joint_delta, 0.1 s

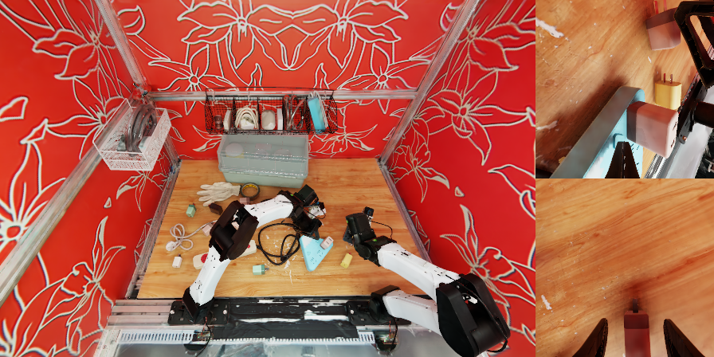R joints 20 66 25 -15 27 36, 273 -287 66, 62 -26 -74, -42 -91 -3, 50. L joints -48 127 97 -41 36 -15, 252 -125 65, -27 -59 -76, -53 -57 63, 0. Camera -128 63 883, 64 1 -77, 0 -100 -1

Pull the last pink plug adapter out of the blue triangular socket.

R484472600274406576501
